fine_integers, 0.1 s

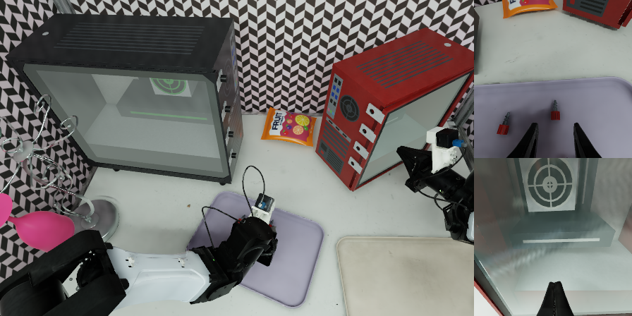R 475 -330 153, 86 50 -11, 50 -86 -2, 0. L 319 -3 61, 73 -35 -58, -43 -90 0, 37. Camera 2 -2 725, 62 9 -78, 5 -100 -8
47469,-32981,15267,-20344,-5315,-18151,0,31858,-290,6148,25678,-5764,13151,3745

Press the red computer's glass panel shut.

47898,-32743,15273,-20347,-5351,-18148,0,32904,-834,4565,25638,-5802,13167,3800
